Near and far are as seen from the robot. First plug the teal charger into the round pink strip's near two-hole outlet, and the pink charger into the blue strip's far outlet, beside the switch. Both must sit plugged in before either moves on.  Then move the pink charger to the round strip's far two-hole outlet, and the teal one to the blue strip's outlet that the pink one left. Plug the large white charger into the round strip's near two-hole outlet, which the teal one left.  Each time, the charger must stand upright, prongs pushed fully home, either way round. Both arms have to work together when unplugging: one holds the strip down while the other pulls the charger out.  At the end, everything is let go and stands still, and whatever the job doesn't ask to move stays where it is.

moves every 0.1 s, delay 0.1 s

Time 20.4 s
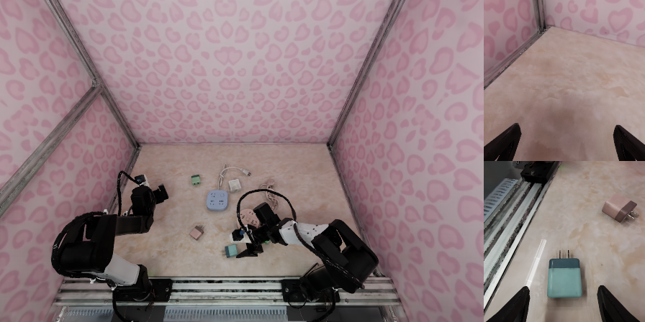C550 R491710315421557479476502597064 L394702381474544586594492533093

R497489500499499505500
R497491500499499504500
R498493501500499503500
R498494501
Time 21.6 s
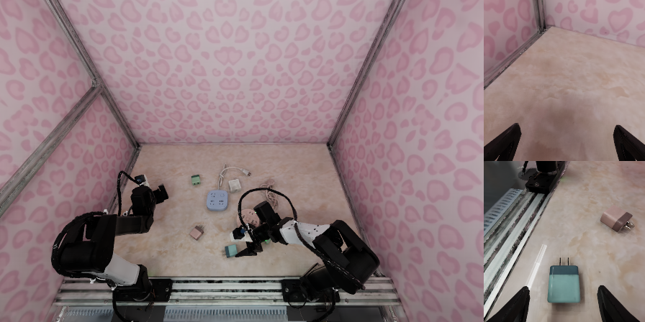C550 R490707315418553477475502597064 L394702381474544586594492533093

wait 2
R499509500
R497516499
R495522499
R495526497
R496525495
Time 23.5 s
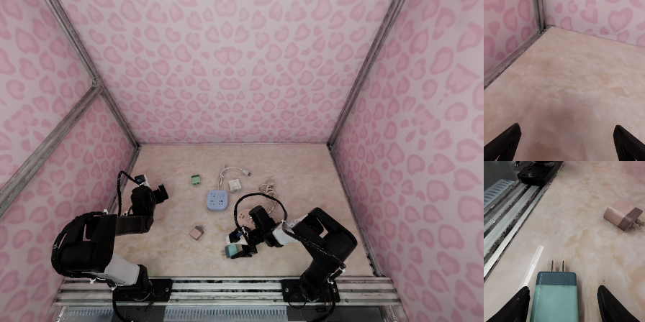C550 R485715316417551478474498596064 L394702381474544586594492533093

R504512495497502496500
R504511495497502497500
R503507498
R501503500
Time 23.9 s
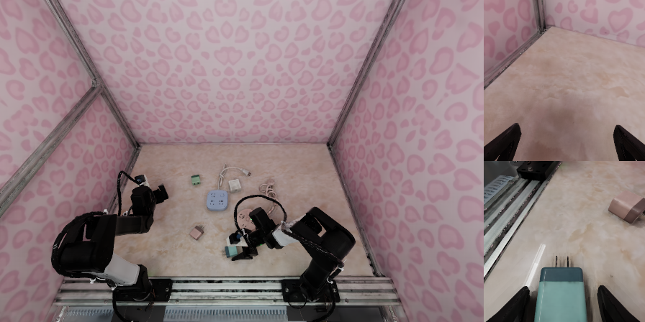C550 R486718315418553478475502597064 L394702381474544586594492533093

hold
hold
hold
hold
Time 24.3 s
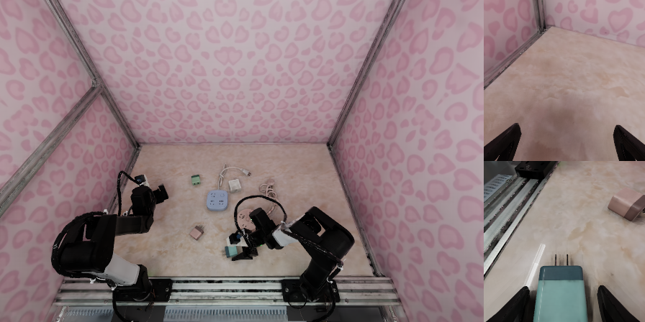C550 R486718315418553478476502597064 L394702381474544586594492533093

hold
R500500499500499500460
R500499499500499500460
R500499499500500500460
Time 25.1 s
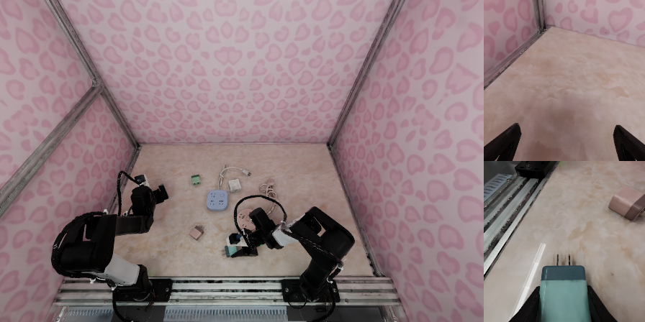C550 R486718315420556478474502597039 L394702381474544586594492533093

R506475507515490483490
R509475508516489480490
R514479505516489477490
R518483505515489475490
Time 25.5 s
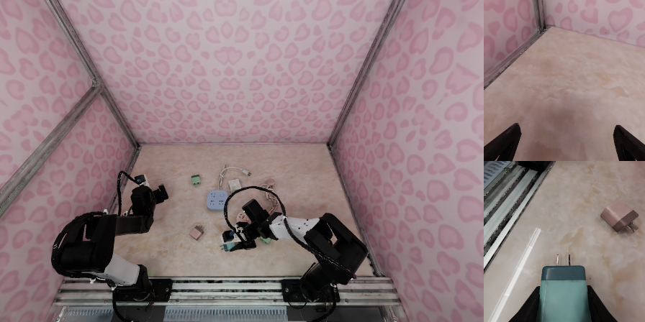C550 R485709319431570482465491593039 L394702381474544586594492533093

R521483507515489475490
R522481510516488475490
R522480511516488475490
R522482511516488475490
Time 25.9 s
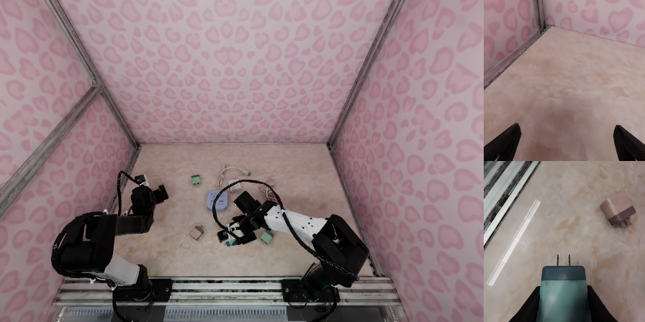C550 R488703323450586488453485587039 L394702381474544586594492533093

R523486512516488475490
R524490513515488474490
R524490514515488474490
R523490515516488474490
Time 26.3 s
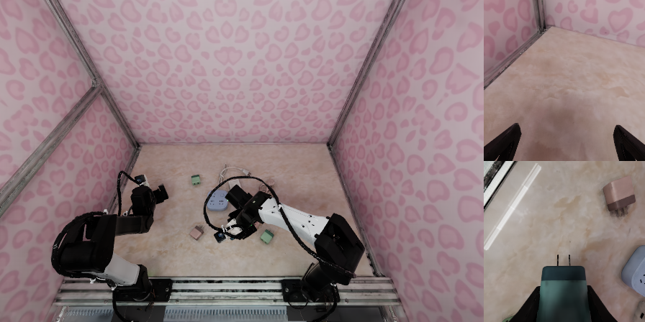C550 R490699327467595497443483580039 L394702381474544586594492533093

R522489516516488475490
R522491516516488474490
R522492517517488474490
R521494517517488475490
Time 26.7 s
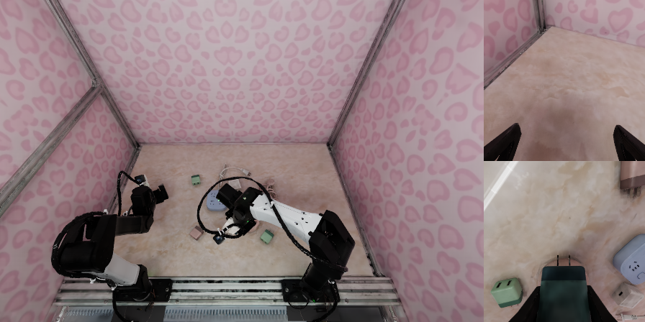C550 R494696333491599512429485569039 L394702381474544586594492533093

R520495516517488475490
R518497516517488476490
R515498515516489478490
R514497513514491481490
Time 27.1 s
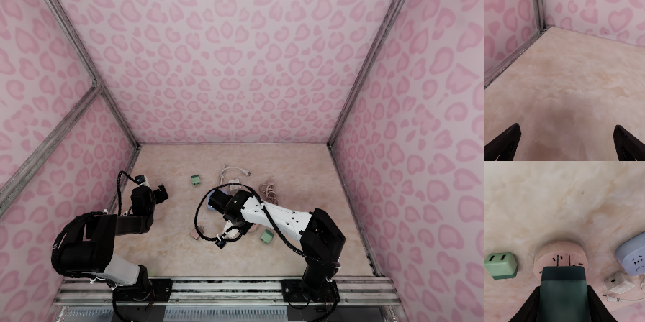C550 R497698336509596526420491559039 L394702381474544586594492533093

R512497511512493483490
R511498509511493485490
R511499508510493485490
R511501507510493485490
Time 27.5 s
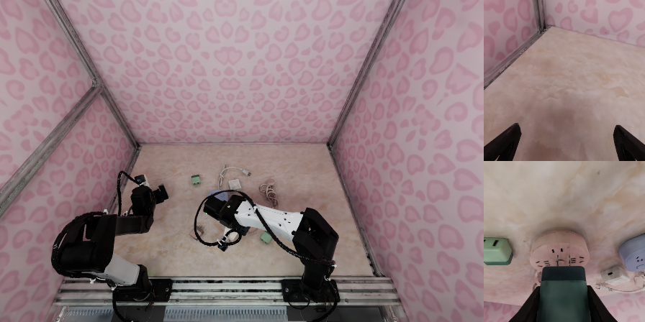C550 R498699338518591536416495553039 L394702381474544586594492533093

R511500506507495488490
R510500504505496490490
R508497504503498493490
R507497503503498494490
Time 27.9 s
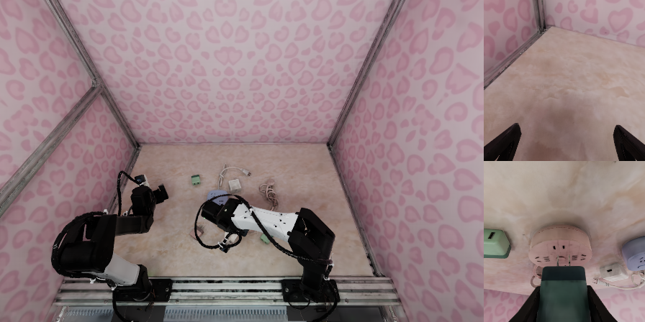C550 R499700339522588541414498551039 L394702381474544586594492533093

R507497502502498495490
R506497501502498495490
R506498501501498495490
R505499499500499496490
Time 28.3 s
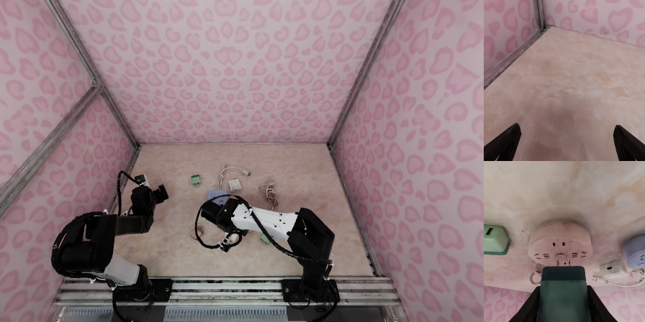C550 R499699340523587543414499550039 L394702381474544586594492533093

R505499499500499497490
R503499499
hold
hold
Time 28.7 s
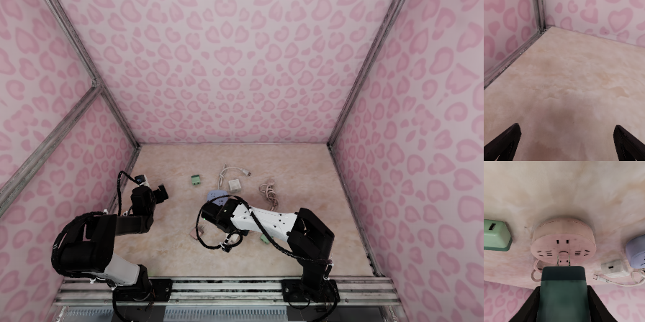C550 R500699340526586543413501549039 L394702381474544586594492533093

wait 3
R501503502
R502505504
R502507505500501501490
R500508506
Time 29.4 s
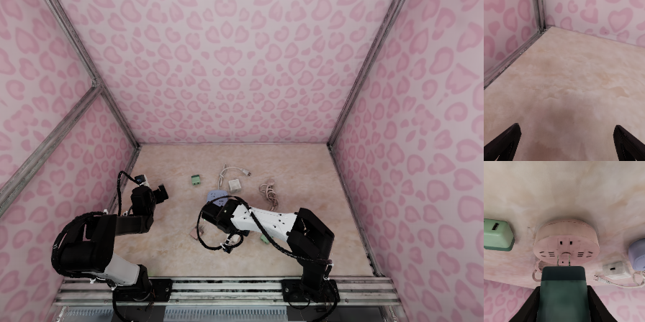C550 R501700339527586543413503548039 L394702381474544586594492533093

R498509505
R498509505
R498508505
R497507505
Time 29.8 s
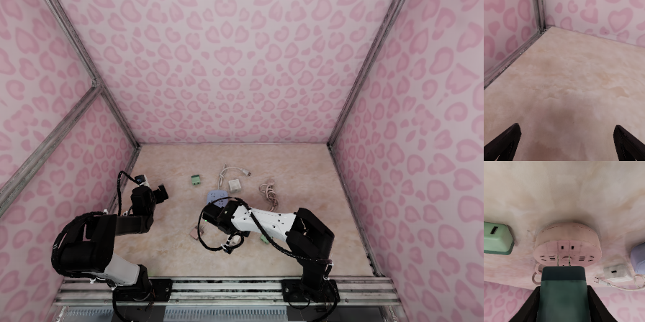C550 R501702339526586543413503548039 L394702381474544586594492533093

R498506505
R498505504
R499504504
R498503504
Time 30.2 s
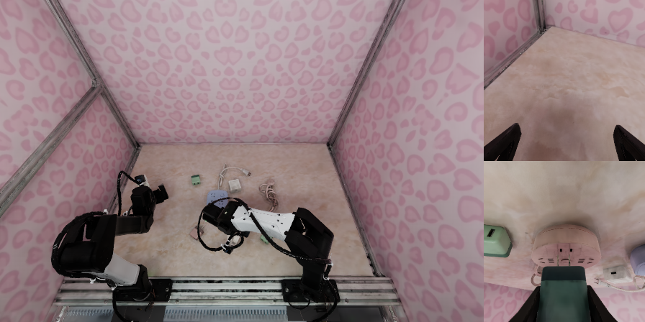C550 R501702339526586543412502548039 L394702381474544586594492533093

R499503504
R499503504
R499503503
R499502502
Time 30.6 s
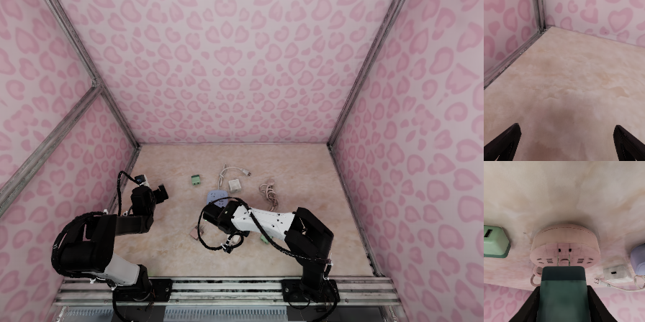C550 R501703340526586543413501549039 L394702381474544586594492533093

hold
hold
hold
hold
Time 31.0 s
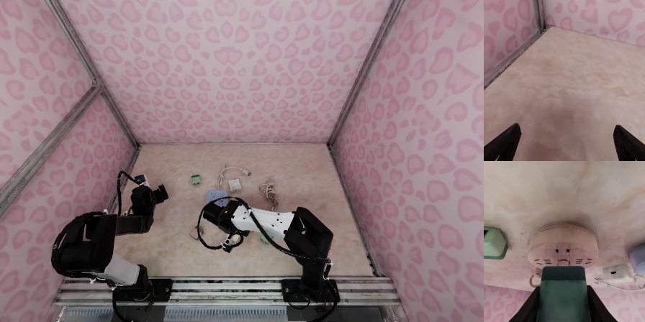C550 R501703341525586544413501549039 L394702381474544586594492533093

hold
R499502497499499499490
R498504496
R498506496498499498490
R499507497498499498490
R500507497498500498490
R499505498498500498490
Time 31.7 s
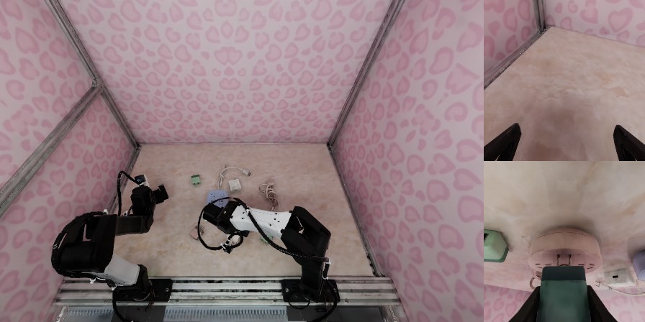C550 R501705340527586543413503549039 L394702381474544586594492533093

R500505497
R500505497498500498490
R500504498
R500506497498500498490
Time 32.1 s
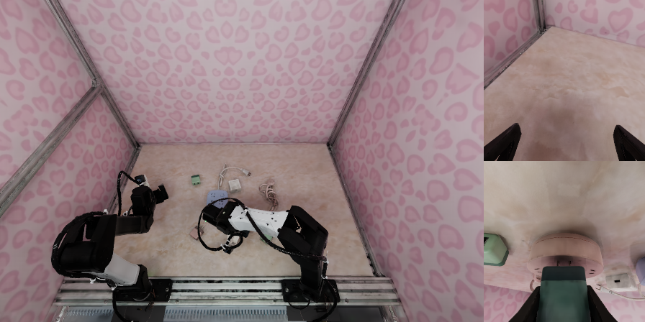C550 R501707340529586542413505549039 L394702381474544586594492533093

R501507497498500497490
R501509497498499496490
R501508497498500497490
R501508497498500497490
R503513494496501498490
R506519492494501499490
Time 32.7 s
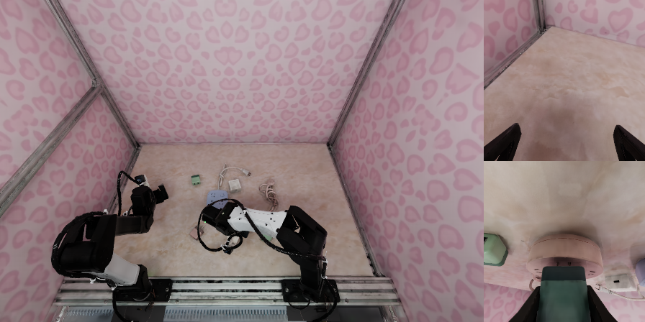C550 R501707340529586543413506548039 L394702381474544586594492533093

R508524489492502499490
R510528486491502499490
R510527485490502498490
R511530483488502497490
R512532481487502496490
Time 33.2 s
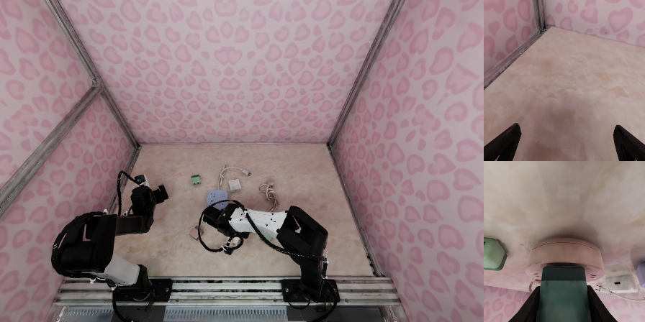C550 R501708340528586543413504548039 L394702381474544586594492533093

R513534480486502495490
R512534480486502495490
R511533481487502496490
R512533481487502496490
R512533481486502496490
R508523486490502498490
R505514492494501499490
R502508493496501501490
R499502495498500502490
R499502495
R500503495
R500502495
R500503495
R500503495
R500503495
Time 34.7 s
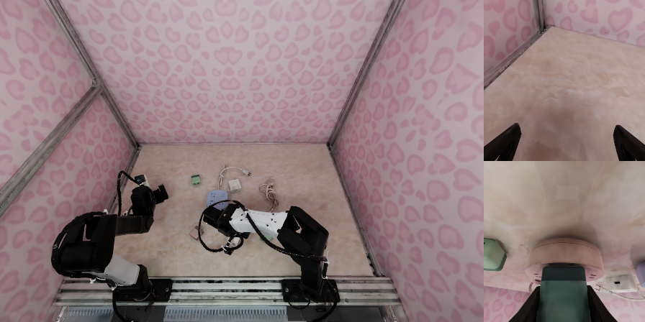C550 R501708340528586544413504548039 L394702381474544586594492533093

R500503495
R499502495
R500502496
R499502496
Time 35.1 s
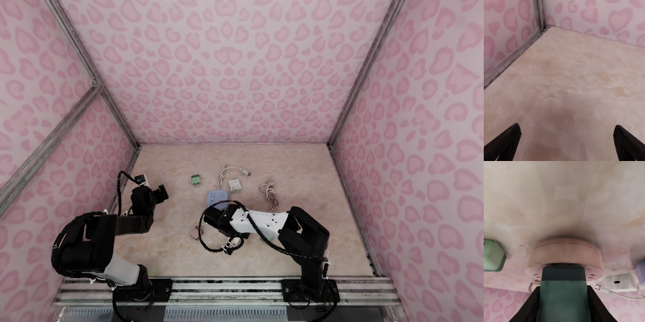C550 R501708340527586544413503548039 L394702381474544586594492533093

R500502496
R500502496
R500502496
R500502498499500500526
R500502500500500500526
R500501501500500500524
R500493509505500499500
R499488512508500498500
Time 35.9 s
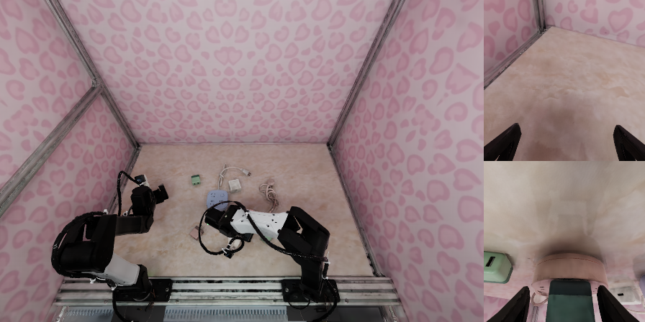C550 R501711336525590536413505548064 L394702381474544586594492533093

R500485513509500498500
R500478514509500498500
R501471515509500498500
R500458515509500498500
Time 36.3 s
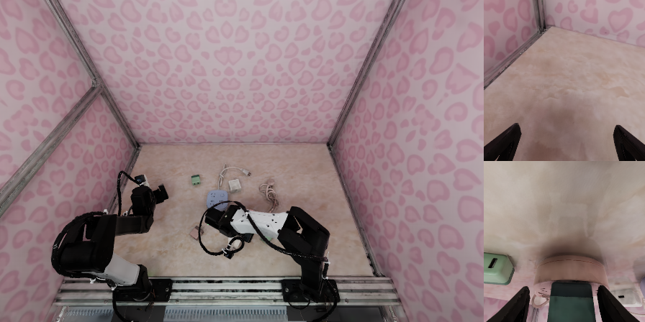C550 R502711336526590536413506548064 L394702381474544586594492533093

R498447516510500499500
R498439513510500499500
R499437509510500499500
R502448510507504502500
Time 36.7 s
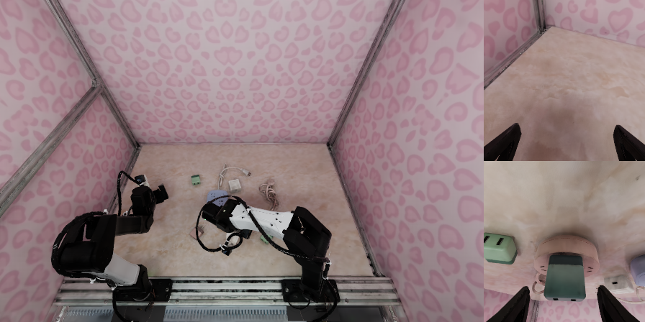C550 R499700337525590536413505549064 L394702381474544586594492533093

R503461511505507505500
R502471516502512509500 L507501494496503501500
R498474521501515513500 L515501488491507502500
R494476527500517516460 L525501478486511503500
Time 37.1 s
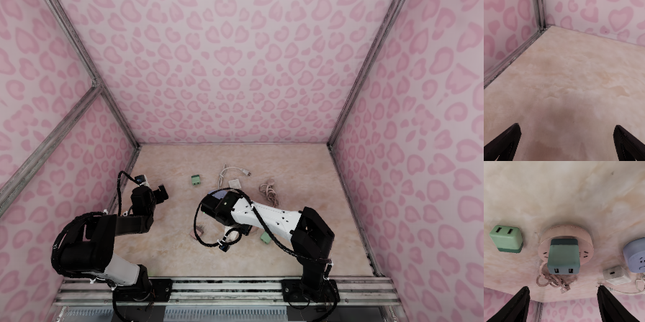C550 R499695337522593530416502554064 L394703380474545585594492533093

R490479529500518517460 L534502472482514504500
R488485530499518517460 L538507467478516504472
R487490531498517516475 L538512465475516505472
R489494525500513511487 L525513472479512504485
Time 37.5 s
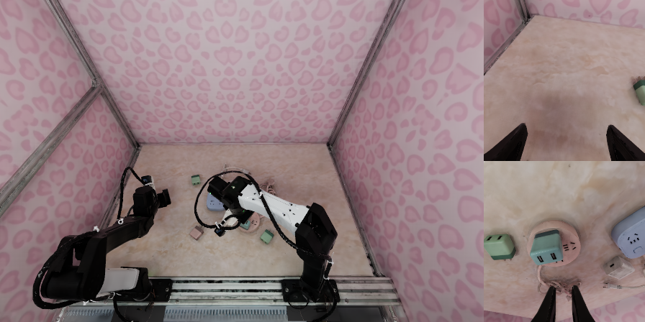C550 R497691344507598518429492570000 L406700372485557581598499519066

R487496528500513511500 L525511471480512504500
R484495532501514513500 L527510468479512504500
R485494531503512511500 L524505474483511504500
R485495535502514512500 L526502473483511504500
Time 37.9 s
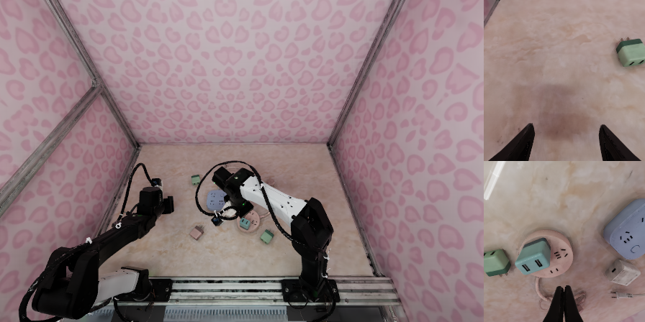C550 R494693348497600509439491578000 L415702364492570571600505506066

R483497537501515513500 L526503469482511504500
R484496534502512511500 L522503473484510504500
R485498538502514512500 L523502471484510504500
R483498539501515514500 L524502468482510504500
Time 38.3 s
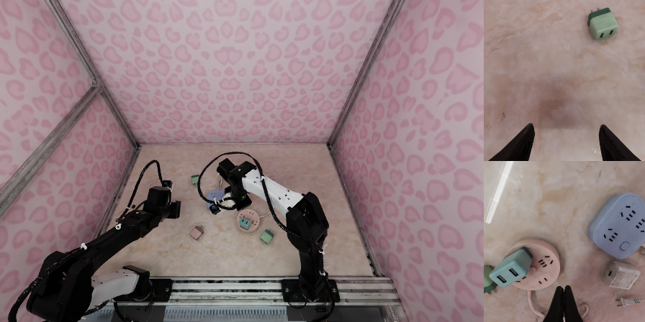C550 R491694354487599503449491586000 L422703358497579562599508494066

R484496536503513511500 L519501474485508504500
R483498539502514512500 L521501472483509504500
R481500541500516514500 L521505468480509504500
R478501547499518516500 L525507465477511505500
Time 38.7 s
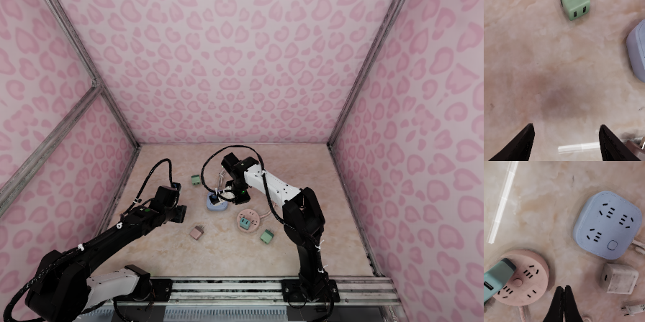C550 R488696359477597499460491591000 L430702352501585553598510483066

R478503550498519517500 L529507462476513505500
R478502550498520518500 L525508462475513505500
R478500548498520518500 L521507464475513505500
R482496538501515513500 L512506471481508504500
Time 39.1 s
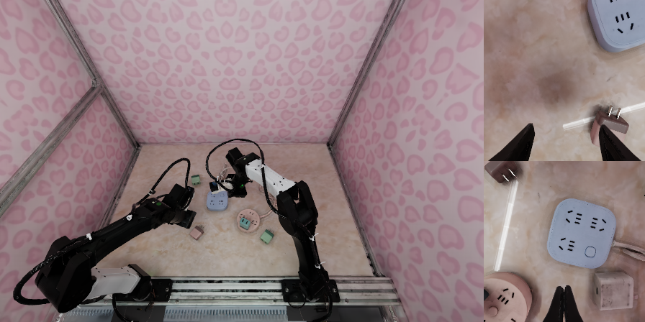C550 R482701370459591495480497598000 L441703343504595532593509464066

R482495537501514512500 L508506474482508504500
R484494535502513511500 L507505476483509504500
R485495537502513511500 L508505479483509504500
R489496533503511508500 L506503482487508504500
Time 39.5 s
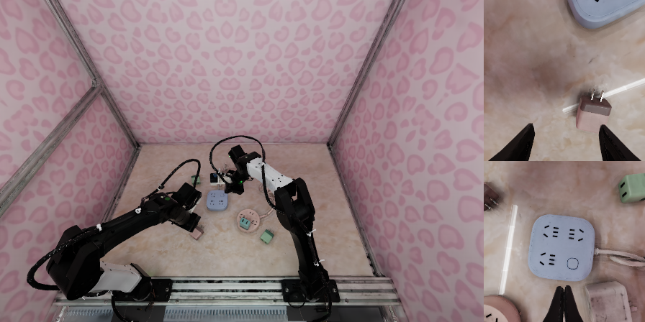C550 R478701375447585494490501600000 L445705339503598519590505457066

R491496532503511507500 L504503483488508503500
R491495530504510506500 L502503484488507503500
R491494530504509505500 L502503486489507503500
R492495530505509505500 L502503486489507503500
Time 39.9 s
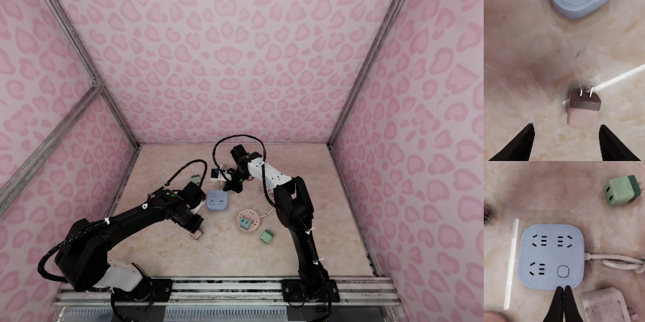C550 R476702378441581494497505600000 L447706337503599512588503452066

R492495530505509505500 L501502486489507503500
R493496529504509505500 L501502486489507503500
R494497527505508503500 L501502487490506503500
R496497525505507502500 L499501488492504503500
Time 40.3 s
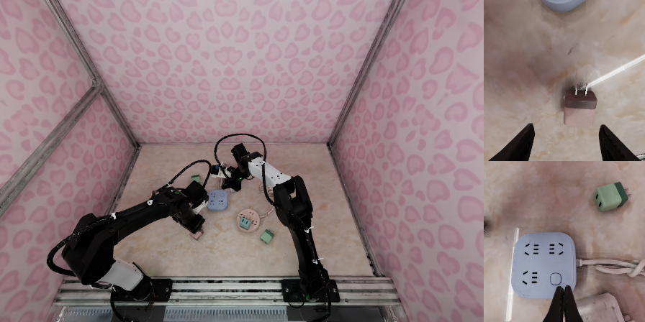C550 R475702381437577495502508600000 L448707336501600506585502447066

R497495523507506500500 L498500489494503503500
R498494522508505500500 L498499490495503502500
R498494522508504500500 L498499490495502502500
R499495521508504499500 L497499491495502502500
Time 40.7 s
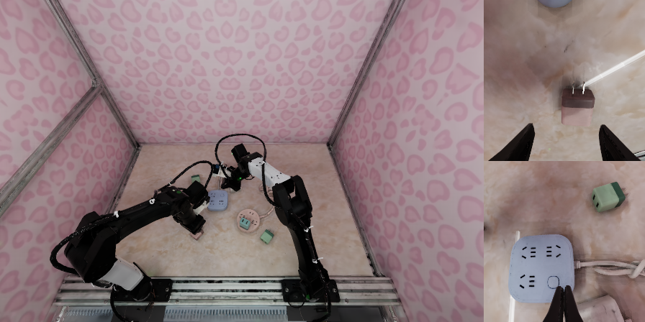C550 R474702382436577495503509600000 L448707335501600504584501446066

R500496519507504499500 L498499492496502502500
R501499514505503498500 L498500494497501501500
R502502508503502498500 L499500496
R502503504
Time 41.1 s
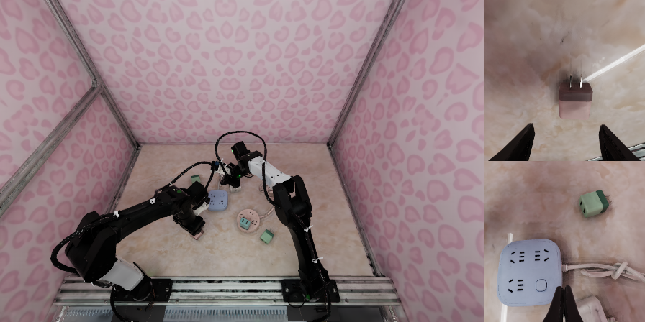C550 R473701386435576502506503600000 L447707333500600501583501445066

R502502501
hold
hold
hold
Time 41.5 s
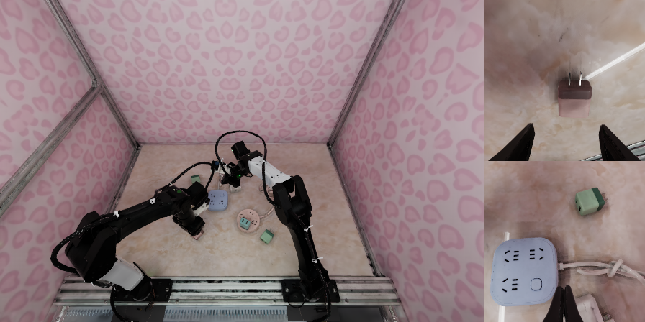C550 R474701387436577503507502600000 L447707333500600500583500445066

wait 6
L505506501
L511511500500501500500
L511517500
L508520500
L503519501501500500500
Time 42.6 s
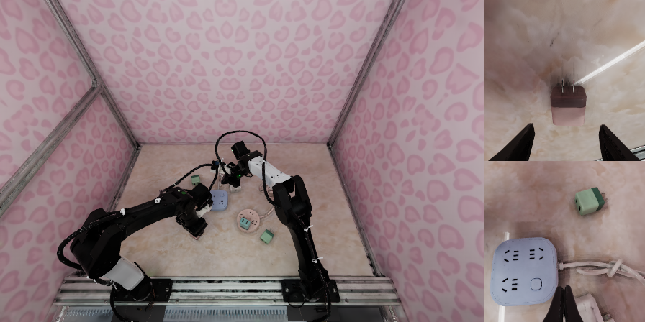C550 R474701387436577503507502600000 L450710333500600500582500442066

L499516499
L499514498
L499513498
L498514497
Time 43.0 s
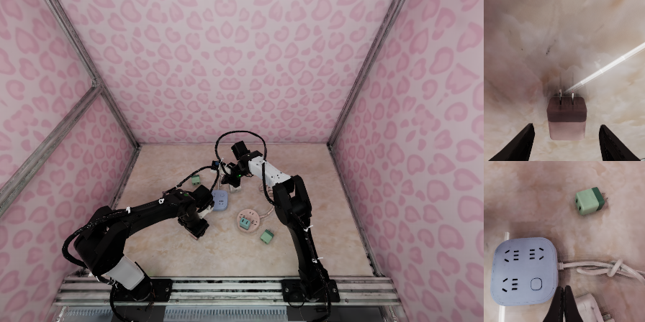C550 R474701387436577503507502600000 L451713334500600501582500442066

L498515496
L498514496
L498514496
L498511497
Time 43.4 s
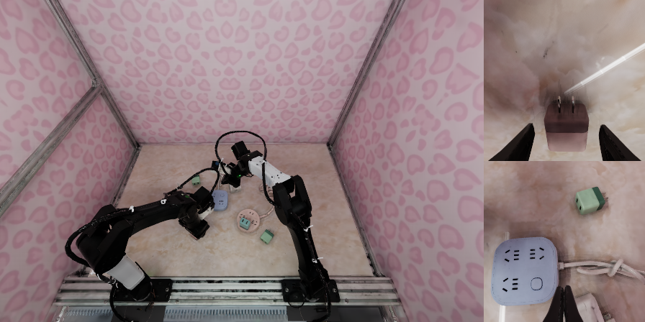C550 R474701387436577503507502600000 L451716334500600501582500442066

L498509496
L498507496
L497506495
L496506495
